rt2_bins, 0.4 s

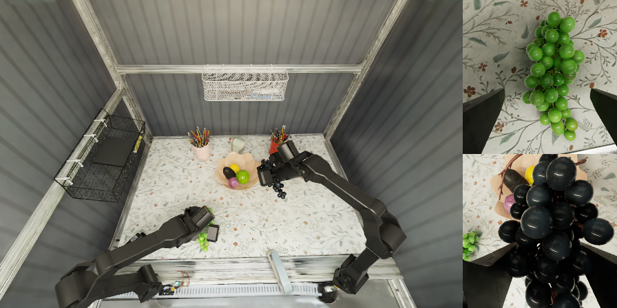R 358 -110 210, 37 38 -85, 35 -90 -25, 52. L 197 196 85, 40 -7 -91, -21 -98 -2, 85. Camera -69 56 898, 63 -1 -78, -3 -100 -1

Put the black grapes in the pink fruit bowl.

0 154 141 121 132 128 127 200 128 128 128 128 128 127 0
